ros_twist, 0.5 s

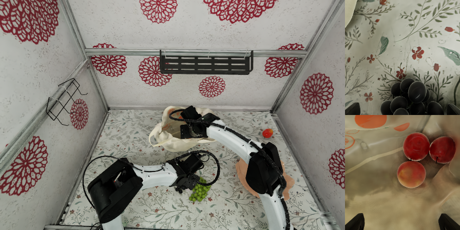R 451 0 130, 53 7 -85, 10 -99 -1, 83. L 279 36 32, 49 -13 -86, -58 -79 -21, 92. Camera -96 73 818, 70 3 -71, 4 -100 -1

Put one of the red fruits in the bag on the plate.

right_twist: {linear: {x: 0.104, y: -0.027, z: -0.136}, angular: {x: -0.03, y: 0.07, z: 0.08}}
right_gripper: {position: 0.080}
left_twist: {linear: {x: -0.023, y: 0.007, z: 0.051}, angular: {x: 0.00, y: 0.02, z: 0.00}}
left_gripper: {position: 0.093}
